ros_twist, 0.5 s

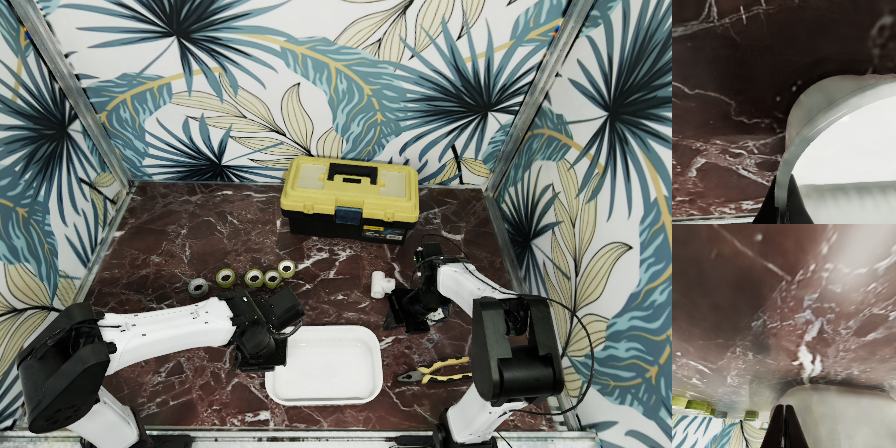R 253 -201 48, -7 49 -87, -97 -23 -6, 0. L 162 62 50, -1 -9 -100, 3 -100 9, 5. Camera -115 -58 883, 62 -2 -78, 0 -100 3

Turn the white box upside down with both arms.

right_twist: {linear: {x: 0.000, y: 0.000, z: 0.000}, angular: {x: 0.00, y: 0.00, z: 0.00}}
right_gripper: {position: 0.000}
left_twist: {linear: {x: 0.150, y: 0.021, z: 0.002}, angular: {x: -0.01, y: -0.01, z: -0.04}}
left_gripper: {position: 0.000}
